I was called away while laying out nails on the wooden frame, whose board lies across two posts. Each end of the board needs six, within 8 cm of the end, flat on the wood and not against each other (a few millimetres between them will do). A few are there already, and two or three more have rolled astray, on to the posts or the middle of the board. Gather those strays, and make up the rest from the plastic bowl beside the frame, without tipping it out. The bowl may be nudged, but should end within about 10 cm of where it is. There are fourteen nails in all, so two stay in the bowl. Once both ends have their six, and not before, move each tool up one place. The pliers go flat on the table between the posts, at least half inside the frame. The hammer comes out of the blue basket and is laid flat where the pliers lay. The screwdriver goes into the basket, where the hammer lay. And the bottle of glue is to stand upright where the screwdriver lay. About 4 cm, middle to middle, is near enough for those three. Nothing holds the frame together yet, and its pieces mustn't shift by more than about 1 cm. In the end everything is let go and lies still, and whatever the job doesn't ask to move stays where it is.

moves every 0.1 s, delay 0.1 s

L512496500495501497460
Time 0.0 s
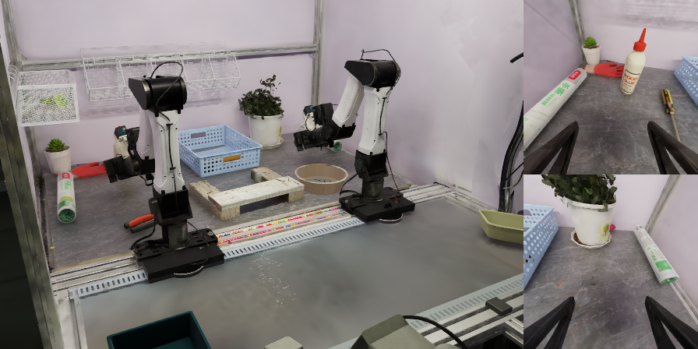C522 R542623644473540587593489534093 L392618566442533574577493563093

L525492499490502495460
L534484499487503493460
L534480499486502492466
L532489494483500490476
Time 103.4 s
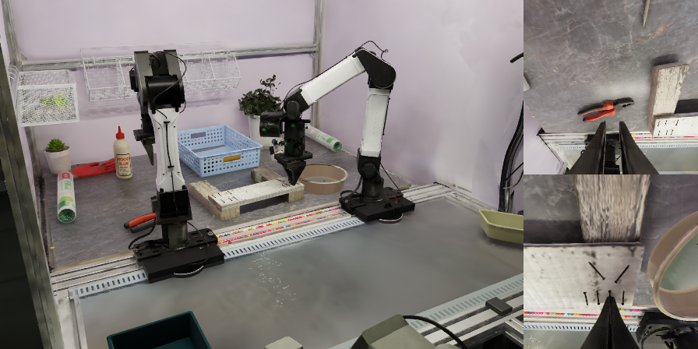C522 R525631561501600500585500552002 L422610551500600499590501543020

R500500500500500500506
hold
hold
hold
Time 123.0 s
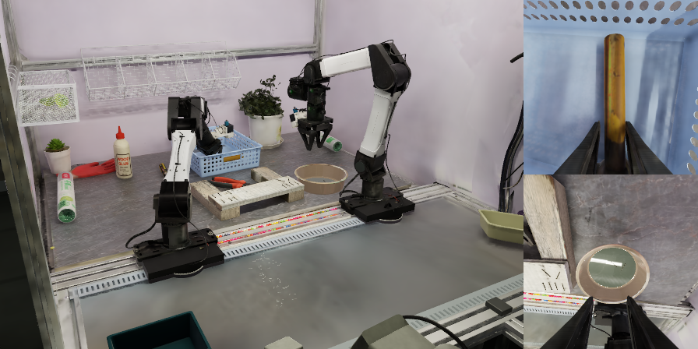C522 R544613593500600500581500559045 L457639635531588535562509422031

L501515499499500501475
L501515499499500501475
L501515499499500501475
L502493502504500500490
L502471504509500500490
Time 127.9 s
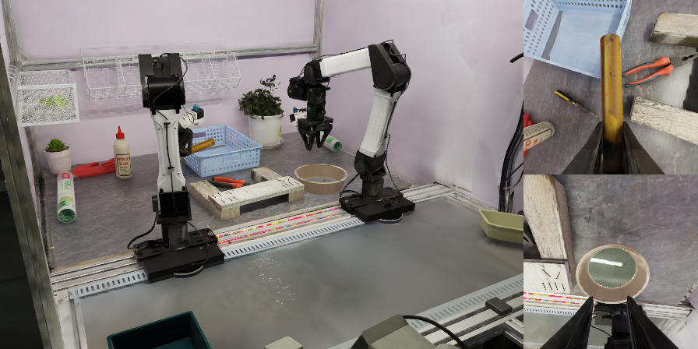C522 R544613593500600500581500559045 L438612578523583551575518437026

L489517456494499500490
L490518455493500499490
L492520452492500498490
L493522450492500498490
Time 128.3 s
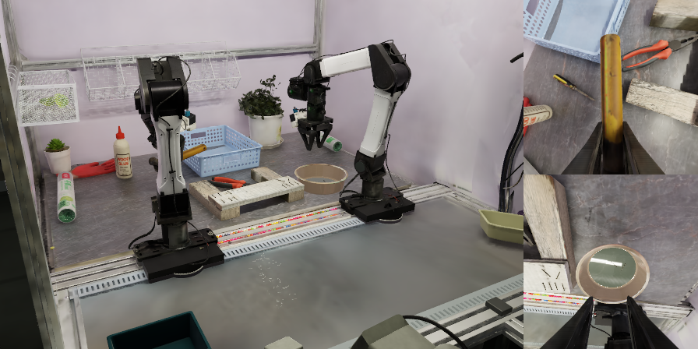C522 R544613593500600500581500559045 L433613569520583552577519439026

L494522449491500497490
L496522448491501497490
L496522449490501496490
L498523448490501496490
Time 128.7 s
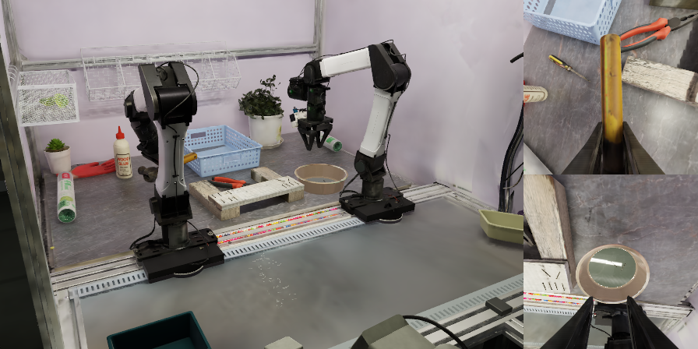C522 R544613593500600500581500559045 L427616555516584551580519443026

L499523448490501495490
L501523447490502494490
L502523447490502493490
L505526448490502493490
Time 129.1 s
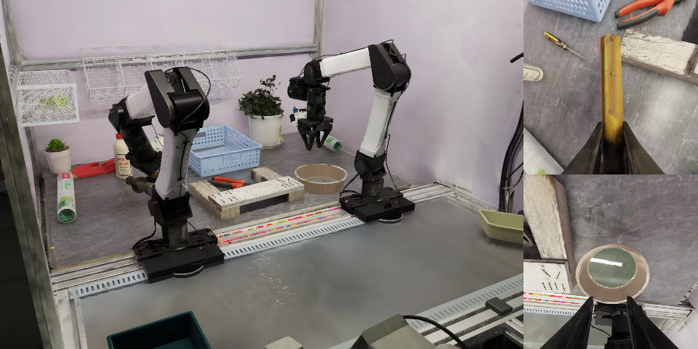C522 R544613593500600500581500559045 L422619544513586550582519446026

L508529449490503492490
L513537458491504491490
L516540468492505491490
L518535478494506491490
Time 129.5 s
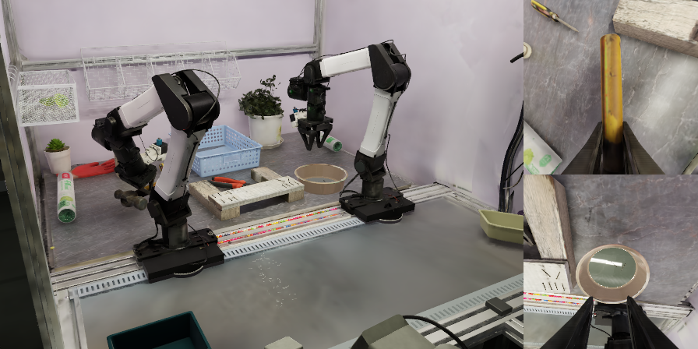C522 R544613593500600500581500559045 L419626531511588546583518447026

L517532486495505491490
L514529490496504491490
L515529491496503491490
L516527490496502491490
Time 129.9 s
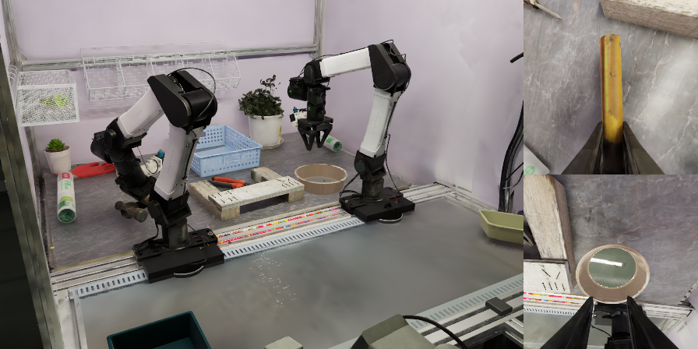C522 R544613593500600500581500559045 L419632530512588546581518445026

L517524490496501491490
L517520490495501490490
L518520489495501490490
L519521489495501489490
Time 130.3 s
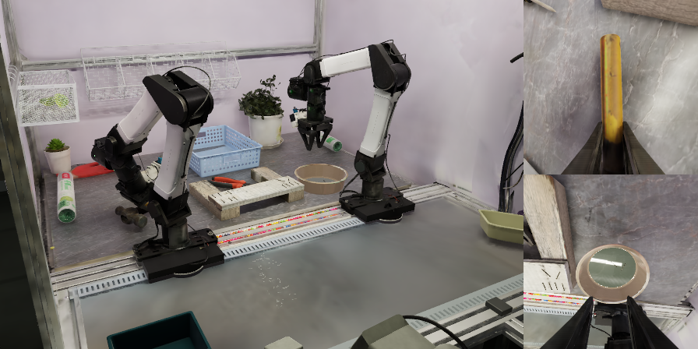C522 R544613593500600500581500559045 L418636531511588546581519444026

L520522488494501489490
L521522487494501489490
L520518487494501489490
L520515487494501489490
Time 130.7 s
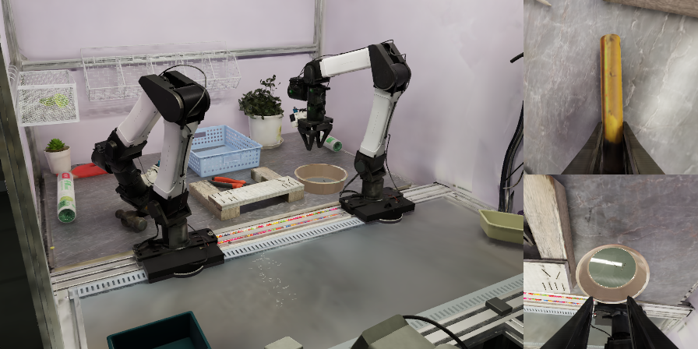C522 R544613593500600500581500559045 L418638531511588547581519445026

L520515487494501489490
L520515487494501489490
L520515487494501489490
L520515487494501489490
L520514487494501490490
L520514487494501490490
